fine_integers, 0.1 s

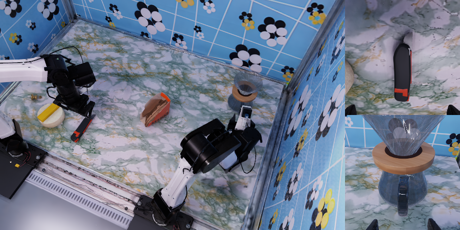R 437 -436 83, 95 20 -25, 20 -98 0, 46. L 199 140 109, -1 1 -100, 0 -100 -1, 92. Camera -190 -422 1011, 49 21 -85, 40 -92 0
43703,-43636,8320,-23778,-2449,-18438,4624,19909,14017,10897,-31339,49,207,9193

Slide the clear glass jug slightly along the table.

43582,-43576,8107,-23832,-2381,-18308,4548,19905,14032,10893,-31322,49,226,9239
